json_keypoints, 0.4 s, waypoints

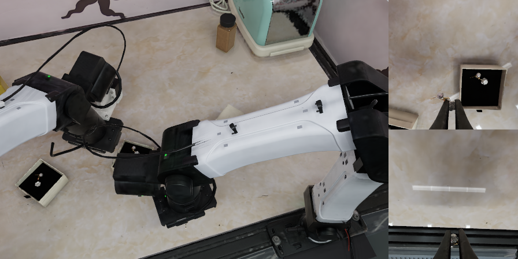R 93 -48 58, 0 0 -100, 6 -100 0, 10. L 285 71 81, 21 -13 -97, -55 -84 0, 10. Camera -107 -4 700, 50 -16 -85, -29 -96 0
{"right": {"points": [93.6, -48.1, 178.5, 92.3, -33.2, 58.5, 94.1, -63.5, 58.5]}, "left": {"points": [259.5, 87.2, 197.5, 277.1, 58.6, 81.4, 293.4, 83.6, 81.5]}}

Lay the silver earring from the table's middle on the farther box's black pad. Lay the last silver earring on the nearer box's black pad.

{"right": {"points": [178.3, -1.6, 183.7, 172.7, 8.2, 63.6, 180.4, -15.1, 63.8]}, "left": {"points": [242.0, 188.3, 189.6, 263.7, 163.3, 73.6, 275.4, 184.7, 73.7]}}
